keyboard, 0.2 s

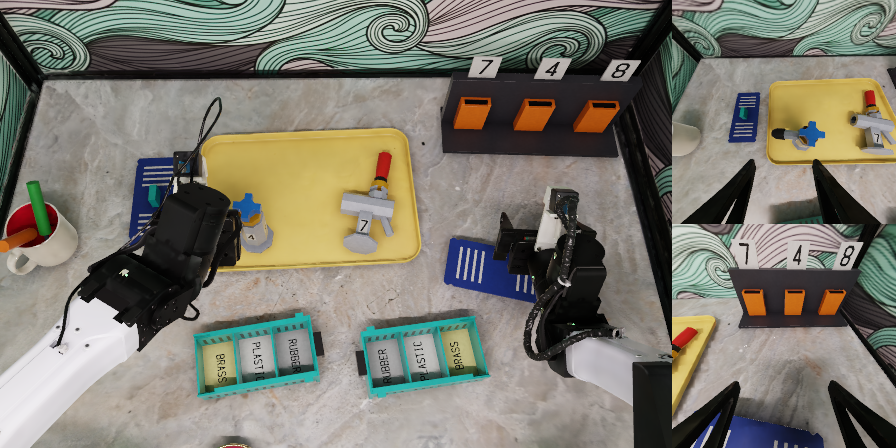R 314 806 388, 7 41 91, 100 -3 -6, 94. L -177 715 349, -3 67 74, 100 2 3, 62. Camera 901, 0 90 43, 100 0 0

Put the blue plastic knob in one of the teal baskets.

L> d14 f9 w5 k1 e1
